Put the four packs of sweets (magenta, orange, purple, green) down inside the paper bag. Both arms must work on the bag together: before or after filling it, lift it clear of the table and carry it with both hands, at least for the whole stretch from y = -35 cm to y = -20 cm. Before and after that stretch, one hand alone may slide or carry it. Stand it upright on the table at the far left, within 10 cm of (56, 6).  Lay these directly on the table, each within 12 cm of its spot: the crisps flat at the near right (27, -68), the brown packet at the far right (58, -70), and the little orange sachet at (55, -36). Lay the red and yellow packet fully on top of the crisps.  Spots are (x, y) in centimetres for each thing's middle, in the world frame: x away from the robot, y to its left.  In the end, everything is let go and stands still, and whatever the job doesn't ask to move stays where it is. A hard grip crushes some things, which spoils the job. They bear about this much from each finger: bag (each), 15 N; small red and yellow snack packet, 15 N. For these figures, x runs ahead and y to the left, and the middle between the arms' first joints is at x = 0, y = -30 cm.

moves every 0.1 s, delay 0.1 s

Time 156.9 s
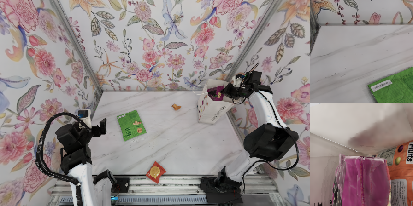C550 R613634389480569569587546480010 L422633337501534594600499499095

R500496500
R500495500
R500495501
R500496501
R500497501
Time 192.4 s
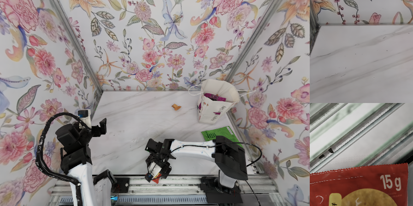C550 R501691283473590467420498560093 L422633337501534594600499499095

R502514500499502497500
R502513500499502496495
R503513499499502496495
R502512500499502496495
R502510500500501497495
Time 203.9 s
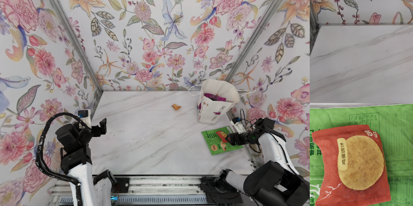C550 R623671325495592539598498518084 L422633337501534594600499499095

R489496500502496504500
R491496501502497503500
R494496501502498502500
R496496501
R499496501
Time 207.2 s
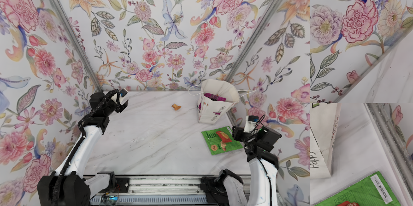C550 R624650332524553581596500472050 L454624374532529590570557457074

R510476513520510502495 L537484524513508514494
R509482510515508502500 L525485518511505510500
R510480512515507502500 L526486516511505510500
R511478514516507502500 L530487516512506510500
R511475516519508502500 L540487519513508511500
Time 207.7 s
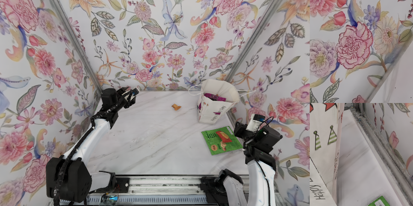C550 R625643335528539588594509466044 L467622381538525589556570456066

R509480513516507501500 L533489516511506509500
R511480516516507502500 L532490514511505508500
R514477519517507503500 L533488513511505508500
R516473523519507503500 L541488514512506509500
R513476518517506502500 L534490511511505507500
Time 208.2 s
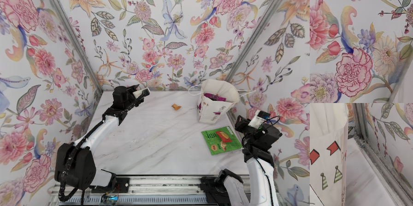C550 R627637341531527591592517464044 L480622386544522587544579457066

R512471519518506502500 L533493509511505507491
R512467521520506502500 L535494508511505507491
R513464526522505503500 L542493508512505508494
R512465521520505502500 L535493506510504506500
R512462520521505502500 L534494504511504506500
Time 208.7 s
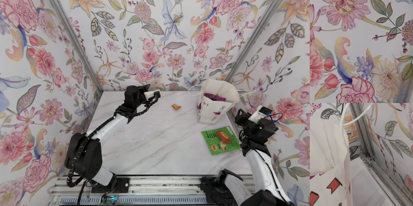C550 R631634350532518593589528464044 L496623388551518584532587461057

R510457519524504502500 L535494504511504506500
R510457522525504503500 L542494504512505506500
R509465516521504502500 L535495503510504505500
R506469508517504500500 L536496500510504505500
R505472501513504499500 L536496500511504505500
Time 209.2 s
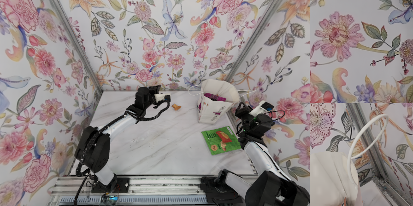C550 R634628359534504594586539468044 L513625387558515580520592468057

R504476499510503499500 L542496500512505505500
R503481499508503499500 L535497499510504504500
R503485499507503499500 L535499497510503504491
R503486499507503499500 L536499495510503504491
R502488499506502499500 L542499493511504504495
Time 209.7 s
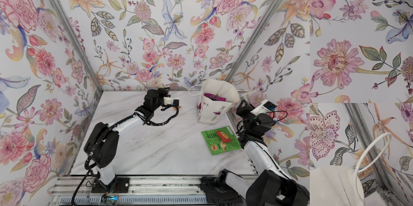C550 R634624359535498594586541469044 L526627386563512577511596475051

R502493499504502499500 L535499494509503503500
R501497500 L533500493510503503500
L534500492510503503500
R500503500 L538501490511503503500
R500504500 L533501491509503502500
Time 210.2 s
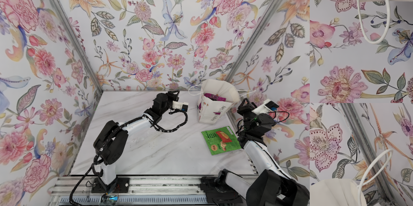C550 R635621359537492593586542470044 L539629382567509573505598483049

R500503500 L529501491508502502500
R500503500 L523499494508501501500
R500503500 L521497495507501500500
R500503500 L519498496506500500500
R500503500 L518499495505501500500
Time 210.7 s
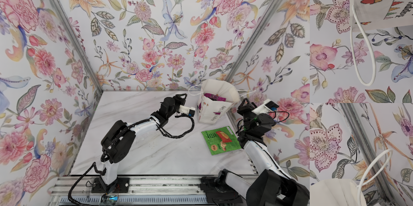C550 R635621359537492593586542469044 L551632377571506570499600491049

R500503500 L515499496505500500500
R500503500 L513499498504500500500
R500503500 L512499498504500500500
R500503500 L512499498504500500500
R500503500 L512499497504500499500
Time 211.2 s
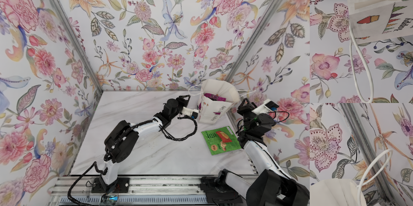C550 R635621359537492593586542469044 L555632375572505569497600495049

R500503500 L511499498503500499500
R500503500 L508499500
R500503500 L506498501
R500503500 L505498501
R500503500 L504498502
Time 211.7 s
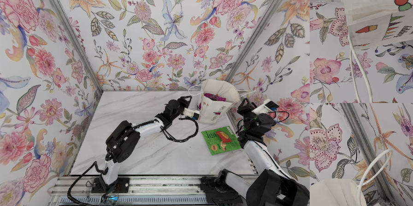C550 R635621359537492593586542469044 L557633374573504568497600497049

R500503500 L504498501
R500502500 L504499501
L503499500
hold
hold
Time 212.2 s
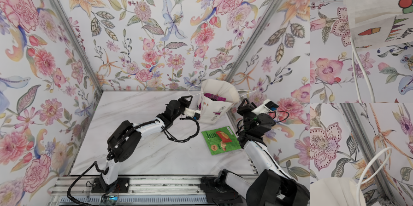C550 R635622359537493593585542469044 L558632374573503569498600498049

hold
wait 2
R505499514 L510500510
R510497526 L520500519
R512493533 L525502524
R507479523504499498500 L515510516497500503500
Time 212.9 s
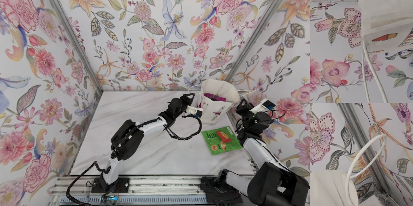C550 R637627364537499593584542467044 L563629378573498569501600501049

R505471517507500496500 L511515513496500504500
R505470516508500496500 L510514511496500504500
R506475518507500497500 L512510513497500503500
R505480515505500497500 L509512510497500504500
R503478512506500497500 L507513508496500504500
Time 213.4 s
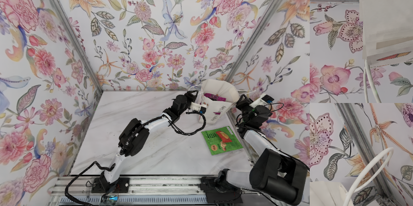C550 R640626371536499593584542467044 L569629383573498569502600501049

R502476510506500497500 L506513507496500504500
R502477511506500497500 L506512508497500504500
R503478511506500497500 L505512508497500504500
R503479511506500497500 L505513508497500504500
R503479511506501497500 L505513507496500504500
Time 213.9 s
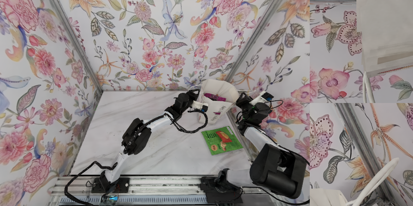C550 R641625375536499593585542468044 L572629386573499569501600501049

R502479508506501497461 L504512505497500503460
R500478505506500497461 L502512503497500503460
R500479503506501497481 L500512502497500503476
R503484501504501498500 L499511501497500503500
R503484501504501498500 L500511501497500503500
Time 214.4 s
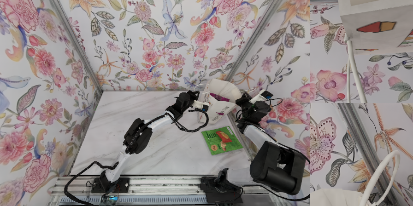C550 R641624377535498594585543469004 L573630387573499569501600501005

R503484501504501498500 L499511501497500503500
R502484502504501498500 L499510501497500503500
R502485501504501498500 L500508501498500502500
R502487500504501498500 L500506500
R502490499503502498500 L501503500
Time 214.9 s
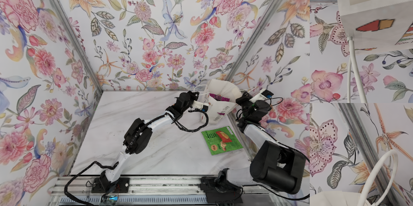C550 R641623378535497594585542469004 L573632387572502569498600499004

R501491499503501498500 L500502500
R501492499503501498500
R501492499503501498500
R501492499503501498500
R501492499503501498500
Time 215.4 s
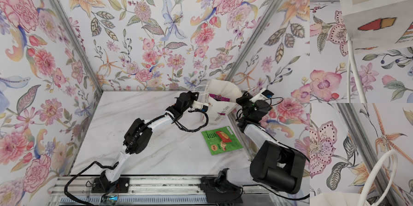C550 R641622378536497593585542469004 L573632387572503569498600498004

R501492499
R500493499
R500494499
R499496499
R499498500
